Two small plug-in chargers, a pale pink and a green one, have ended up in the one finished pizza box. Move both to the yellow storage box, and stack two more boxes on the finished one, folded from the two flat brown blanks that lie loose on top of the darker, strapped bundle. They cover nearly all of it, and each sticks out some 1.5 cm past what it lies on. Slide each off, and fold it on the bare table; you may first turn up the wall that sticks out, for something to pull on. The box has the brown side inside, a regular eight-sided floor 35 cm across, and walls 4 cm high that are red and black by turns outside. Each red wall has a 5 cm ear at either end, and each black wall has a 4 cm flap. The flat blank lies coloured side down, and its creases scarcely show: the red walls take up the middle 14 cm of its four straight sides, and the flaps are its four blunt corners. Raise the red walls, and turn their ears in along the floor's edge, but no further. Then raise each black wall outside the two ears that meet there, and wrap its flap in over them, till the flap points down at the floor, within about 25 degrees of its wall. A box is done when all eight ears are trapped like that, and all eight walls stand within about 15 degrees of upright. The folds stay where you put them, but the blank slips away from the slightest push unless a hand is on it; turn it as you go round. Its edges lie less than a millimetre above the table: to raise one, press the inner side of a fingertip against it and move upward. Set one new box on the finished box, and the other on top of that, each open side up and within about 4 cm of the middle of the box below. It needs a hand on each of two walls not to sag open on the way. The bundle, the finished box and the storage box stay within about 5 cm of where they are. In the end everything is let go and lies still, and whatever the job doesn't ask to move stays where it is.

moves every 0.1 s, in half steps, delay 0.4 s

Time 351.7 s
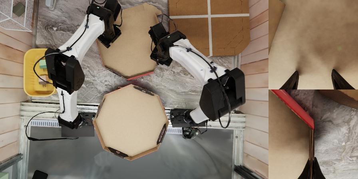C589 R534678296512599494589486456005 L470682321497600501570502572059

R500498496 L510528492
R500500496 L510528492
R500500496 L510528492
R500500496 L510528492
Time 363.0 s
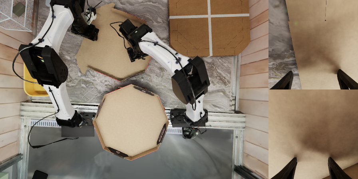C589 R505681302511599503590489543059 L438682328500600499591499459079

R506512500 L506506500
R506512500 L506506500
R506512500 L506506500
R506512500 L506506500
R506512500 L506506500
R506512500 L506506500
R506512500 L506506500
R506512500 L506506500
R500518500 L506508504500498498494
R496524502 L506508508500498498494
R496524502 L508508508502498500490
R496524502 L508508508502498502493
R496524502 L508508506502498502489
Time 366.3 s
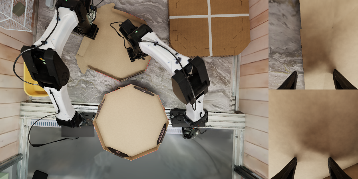C589 R505681302511599503590489542059 L437681331492599506592510463064

R496524500 L516478491494504494500
R496524500 L518462491489504487500
R496524502 L517448489487502479500
R496522502 L521446487487502473495
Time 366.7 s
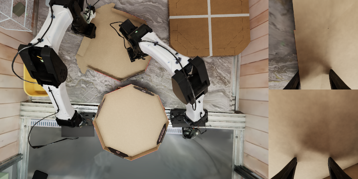C589 R505681302511599503590489542059 L438682330503600502593498463049

R496522500 L527450481486502471495
R496522500 L521468479489502483489
R496522502 L519484479492502494492
R496522502 L509498484499502512485
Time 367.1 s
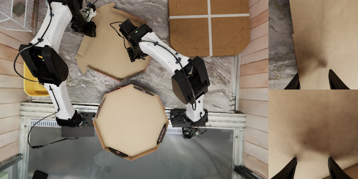C589 R505681302511599503590489542059 L441678331510599499592490461047

R496522500 L499506488505500524489
R496522500 L499504488505500526493
R496522500 L500488498509502524487
R496522502 L493470514517500519487
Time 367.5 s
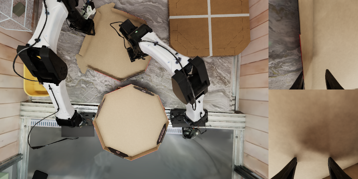C589 R505681302511599503590489542059 L441676330516599497591484462032

R496522500 L487472517517498517493
R496522500 L485474515515498517500
R496522500 L487476515513500517500
R496522500 L485476515513500515492
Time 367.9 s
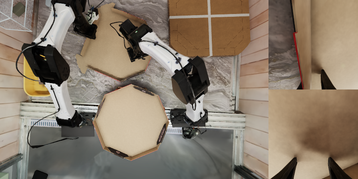C589 R505681302511599503590489542059 L442682327507600495592492461015

R496522500 L483476515513498513492
R496522500 L483476513511498511489
R496524500 L488478509508498510495
R496524500 L490478508508498508500
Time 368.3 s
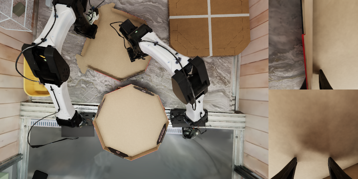C589 R505681302510599503590489542059 L442682328504600497592495460011

R496522500 L490478508508498508500
R496522500 L490478508508496508500
R496524500 L490478508506496508514
R496522500 L490478508506496506513
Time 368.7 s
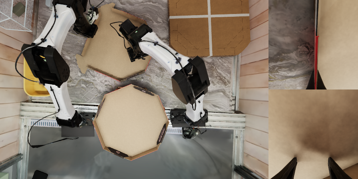C589 R505681302510599503590489542059 L441682328502600498591497459001

R496522500 L492480506506496504510
R496522500 L500480504
R496522500 L502482502
R498522500 L502486500
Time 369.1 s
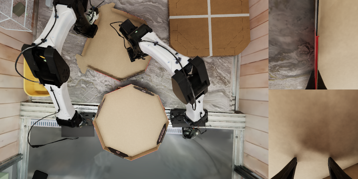C589 R505681302510599503590489542059 L440682329499600500592501461013

R498522500 L502494500
R498522500 L504502498
R498524500 L504506496
R498522500 L502506496
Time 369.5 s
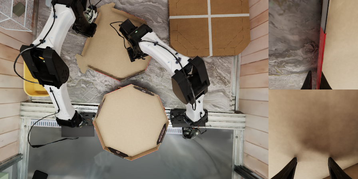C589 R504681302510599503590489542059 L440679329498600502592502462013

R498522500 L502506496
R498522500 L502506496
R498522500 L504506496
R498522500 L502506496
R498522500 L502506498
R498522500 L500506498
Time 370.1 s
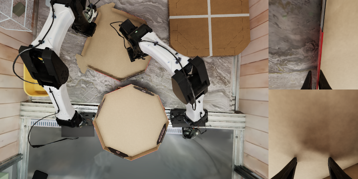C589 R504681302510599503590489542059 L440678329498600503592503462013

R498522500 L502504498
R498522500 L502504498
R498522500 L502504498
R498522500 L500504500
R496522500 L500504500
R498522500 L502504500
R498522500 L502504500
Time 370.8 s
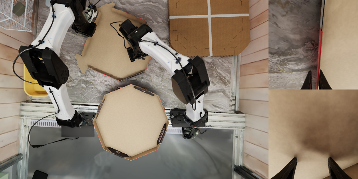C589 R504681302510599503590489542059 L440678329498600502592502461013

R498492500500486500500 L500466500500490500500
R498460500500470500500 L500426500500480500500
R498462506500458498500 L500402502502474500500
R499462516500454500500 L500398496504470500500
R501468518502458500500 L497424482498472500500
R507474520500454500500 L480458459490470501487
R509476522500450500500 L465480446488468503487
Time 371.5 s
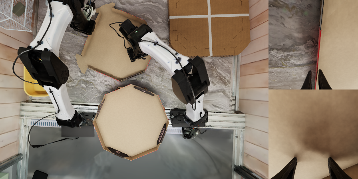C589 R504680302510599503587489549059 L440669331499600506594503466013

R507476528502444500500 L457492436490464503500
R508474530502442500500 L447486437498462502500
R507474528502440500500 L447476451508460502500
R507474528502440500500 L450476460514460501500
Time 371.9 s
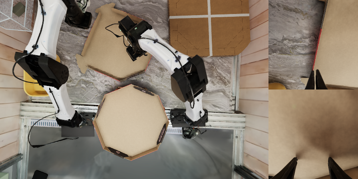C589 R504680305509599505575490565059 L440663328499600502597502477000

R509474528500440500500 L452482466514462501500
R509474528500438500500 L452490464512462501500
R507474528500438500500 L452494462512462501500
R509474524500438500500 L452494460512462501500
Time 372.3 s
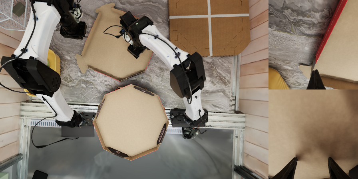C589 R505680309507600507556490582059 L432663316498600496600502495000

R509474522500442500500 L467512476512464501500
R509474518500448500500 L482526495512468501500
R509474514500454500500 L492538508510472501500
R506474508500468500500 L497528512510480501500
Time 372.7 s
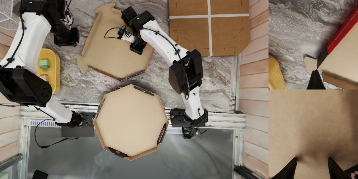C589 R506680314504599509532490594059 L425664308498600496599503512000

R504482502500478500500 L497526510508482502500
R502488500500486500500 L496528508506484502500
R502494500500492500500 L496530504504484502500
R502498500 L496528502504486502500
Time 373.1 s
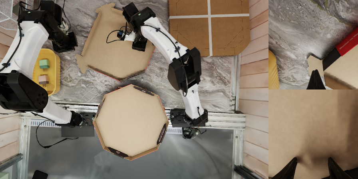C589 R507680317502600510512490599059 L423669306498600498597503525000

R502502498 L496530500502488502500
R502506498 L496530500500488502500
R502510498 L496528500500488502500
R502514498 L496530498500488502500
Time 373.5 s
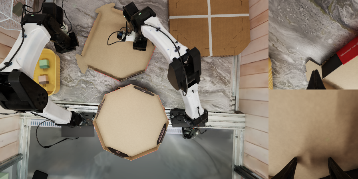C589 R507681317502599510508490599059 L423672307498600500595502530000

R504514496 L496526496500492502500
R504512496 L496520496500494502500
R504512496 L496514498
R504512496 L496514496
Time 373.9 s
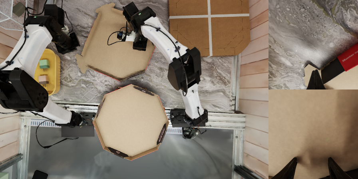C589 R507681317502599510508490599059 L423674308498600501594502534000

R504512496 L496514494
R504512496 L496512494
R504512496 L498510496
R504512496 L498506498
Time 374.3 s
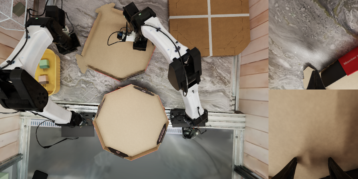C589 R507681317501599510508490599059 L423675308498600502594501535000

R504512496 L498504498
R504512496
R504512496
R504512496
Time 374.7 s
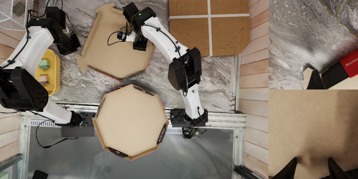C589 R507681317501599510508490599059 L423676307498600501593502536000

R504512496
R500520496 L528498493
R496528496 L555496487498502500500
R496528496 L557496487
R496528496 L567490481
R496528496 L563488473
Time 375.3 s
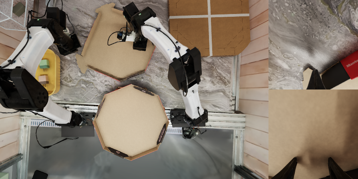C589 R507681317501599510508490599059 L423677307498600501593502537000

R496528496 L551490471
R496528496 L541484480
R496528496 L524478493510498499500
R496528496 L512478501510498499500
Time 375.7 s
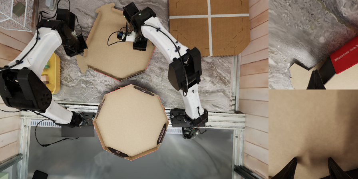C589 R507681317501599510508490599059 L432679304497600498593503536000

R496528496 L508476506510500499500
R496528496 L508478506510502499500
R496528496 L482466493508502500500
R496528496 L455456480508502500500
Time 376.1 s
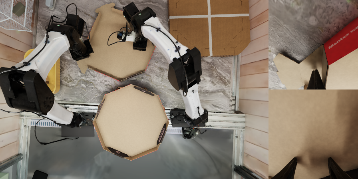C589 R507681317501599510508490599059 L437680300497600497593504536000

R496528496 L435444473508502500500
R496528496 L445450481508504500500
R496528496 L456464462506506500500
R496528496 L465480440502508500500
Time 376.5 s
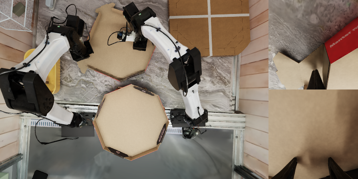C589 R507681317501599510508490599059 L435679299497600497593504537000

R496528496 L464484422502508500500
R496528496 L484478427506506500500
R496528496 L509478431510506499500
R496528496 L531480432510506499500
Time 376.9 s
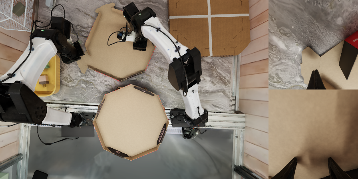C589 R507681317501599510508490599059 L427676293498600498593503538000

R496528496 L530484454508506500500
R496528496 L542488466508502500500
R496528496 L556492467506500500500
R496528496 L562496461
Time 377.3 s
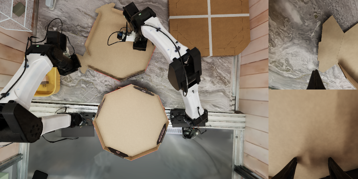C589 R507681317501599510508490599059 L425675279498600498593503537000

R496528496 L550500497506498500500
R496528496 L536506536508494500500
R496528496 L531514564506494500500
R496528496 L534518580508498500500
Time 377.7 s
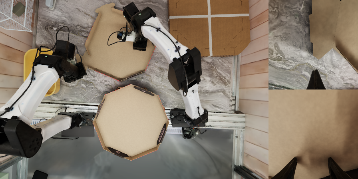C589 R507681317501599510508490599059 L433675271497600498594503533000

R496528496 L537504588510500497500
R496528496 L537494590510500497500
R496528496 L530482575510500497500
R496528496 L523478555508502498500
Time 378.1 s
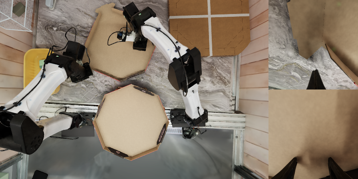C589 R507681317501599510508490599059 L438679276497600496593504536000

R496528496 L511478527
R496528496 L509480514
R496528496 L504484506
R496528496 L504488504
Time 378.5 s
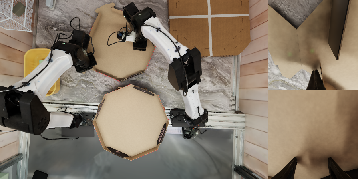C589 R507681317501599510508490599059 L441679288498600500593502537000

R496528496 L476480501502502498500
R496528496 L448472499504502496500
R496528496 L432466493504502494500
R496528496 L449468491504504494500
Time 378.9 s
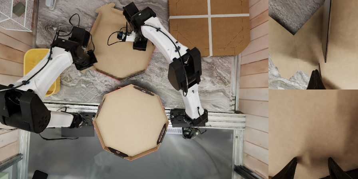C589 R507681317501599510508490599059 L442679289498600500593502537000

R496528496 L468482498504508492540
R496528496 L478498503504510492540
R496528496 L478506507504510492531
R496528496 L487510511504508494538
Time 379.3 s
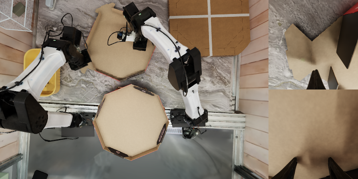C589 R507681317501599510508490599059 L432677289498600501591501541000

R496528496 L501510514504508494535
R496528496 L508516510504508496518
R496528496 L508518506502506496500
R496528496 L508516504502504496500
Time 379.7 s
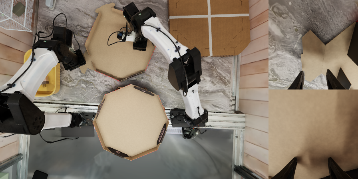C589 R507681317501599510508490599059 L428677290500600502592499538057

R496528496 L506516506502504496500
R496528496 L508516504504504496500
R496528496 L508514504504504496500
R496528496 L506508504502504496500
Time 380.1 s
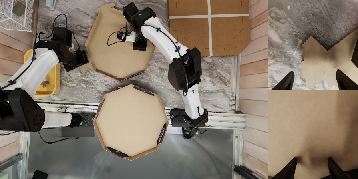C589 R507681317501599510508490599059 L428680290500600502593499537075

R496528496 L506506504
R496528496 L506506504
R496528496 L506506504
R496528496 L506506504
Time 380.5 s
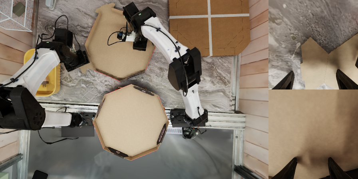C589 R507681317501599510508490599059 L428682290501600502593499537075

R496528496 L506506504
R496528496 L506506504
R496528496 L508506504
R496528496 L508506504
R496528496 L506506504
R496528496 L506506504
R496528496 L506506504
R496528496 L508506504
R494528496 L508504508
R492528494 L510502509
R492528494 L515504511
R494528496 L519506513502502498500
R496528498 L515508513502502500495
R496528498 L515510513502502500495
R494528496 L515510513502502500492
R494528496 L515510511502502498494
R494528496 L515510511500502500491
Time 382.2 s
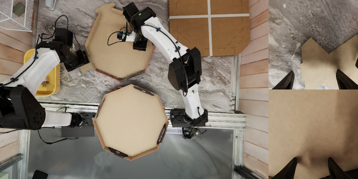C589 R507681317501599510508490599059 L428682290500600501593500538074

R496528498 L513510511500502500494
R496528498 L512510509500502500491
R496528498 L510510509500502502494
R494528496 L506510508500502502491
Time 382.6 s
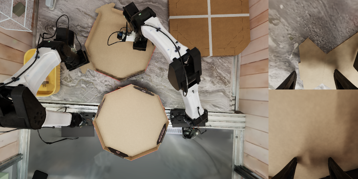C589 R507681317501599510508490599059 L429682291500600502593499538064

R494528496 L506510508500502502493
R494528496 L506510506498502508493
R496528498 L508510506495502510500
R496528498 L508506508491504522500
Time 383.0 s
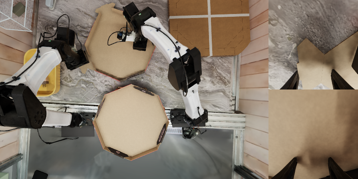C589 R507681317501599510508490599059 L429682291499600501593501538055

R496528498 L510504507488504531500
R494528496 L508502506486502537500
R494528496 L506502506486502539500
R494528496 L506508506495502516500
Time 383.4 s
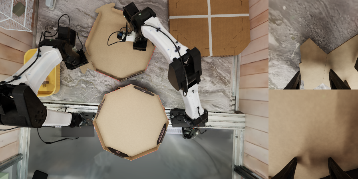C589 R507681317501599510508489599059 L428682291493600498592507538050

R494528496 L508512506506500494500
R494528496 L506518504514500469517
R494528498 L506522504520502457517
R496528498 L512520509518502453510
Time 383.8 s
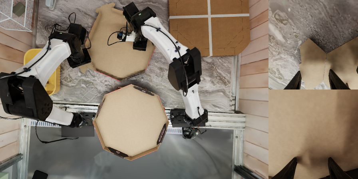C589 R507681317502599510508489599059 L429680291475596490590527535049

R496528496 L523518515516506457500
R494528496 L529512517513508471485
R494528496 L535508516509508480485
R494528496 L533494516509506484489
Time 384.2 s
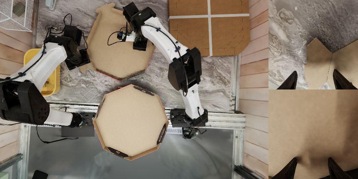C589 R507681317502599510508489599059 L427681290488599497591512539064

R496528498 L527480515509506486500
R496528498 L529464517513506479500
R494528496 L533448518517506471500
R494528496 L539442520518504465500
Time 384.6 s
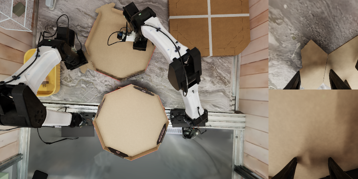C589 R507681317502599510508489599059 L428682291498600500592502539049

R492528496 L545440522520504461500
R494528496 L541456520515506473488
R494528496 L535470518509506484488
R494528496 L523486515502506504483
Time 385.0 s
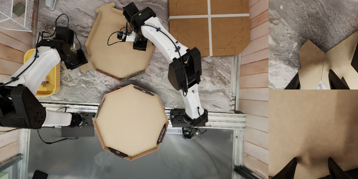C589 R507681317502599511508489599059 L430679291504600502592495538048

R492528496 L511494513497504520489
R492528496 L502506508493504526481
R492528496 L488516501491502528487
R494528496 L482510497495500520485
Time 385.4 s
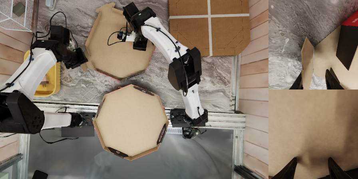C589 R507681317502599511508489599059 L432677292512599505592487538033

R494528496 L484500501499500512491
R494528496 L492492504502502506490
R492528496 L496490504
R492528496 L496490504
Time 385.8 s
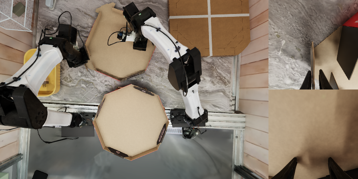C589 R507681317502599511508489599059 L432680292501600500593499537010

R492528496 L496490504
R494528496 L496490504
R494528496 L498474504497498518500
R494528496 L500458506490498533500
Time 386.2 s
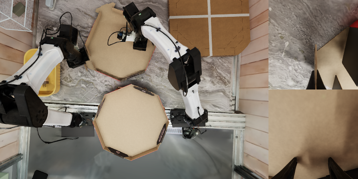C589 R507681317502599511508489599059 L432680292499600500593501536001

R494528496 L508450508484498547500
R492528496 L512452509483496551500
R494528494 L512466507482496549499
R494528494 L512476505484494545499
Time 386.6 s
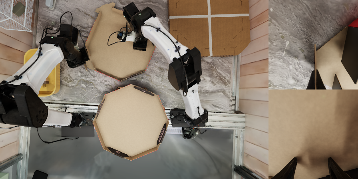C589 R507681317502599511508489599059 L433678292494600498594506535001

R494528494 L502486500490494533527
R494528494 L494490496495494520527
R494528494 L490492493499496510520
R494528494 L492494490496498506500
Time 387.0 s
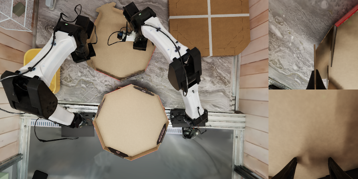C589 R507681317502599511508489599059 L438672295471595489590531532001

R494528494 L496494492
R494528494 L498496492
R494528494 L500498494501502488519
R494528494 L502500498511502471519
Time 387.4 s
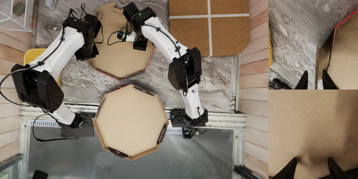C589 R507681317502599511508489599059 L437672296464593488586537534026

R494528494 L506512500516502457529
R494528494 L512514505523502447519
R494528494 L521538517527502445511
R494528494 L529562523525506447500
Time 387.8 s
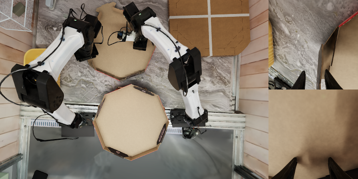C589 R507681317502599511508489599059 L437672294465593487586537534044

R494528494 L531554522520508459500
R494528494 L535538520512508469500
R494528494 L537520518509508480500
R494528494 L541500524509506484500
